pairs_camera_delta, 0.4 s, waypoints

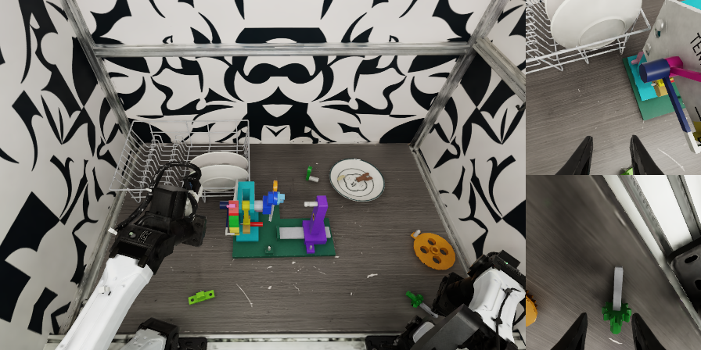R 466 339 790, -4 55 83, -61 65 -46, 41. L -172 122 767, 15 0 99, 97 20 -15, 33. Camera 887, 1 -63 -78

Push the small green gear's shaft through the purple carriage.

R: position x=-7 y=+3 z=-1 rotation rx=-0.4 ry=-1.7 rz=+1.1 grip=-1 | L: position x=+0 y=+0 z=+0 grip=+1
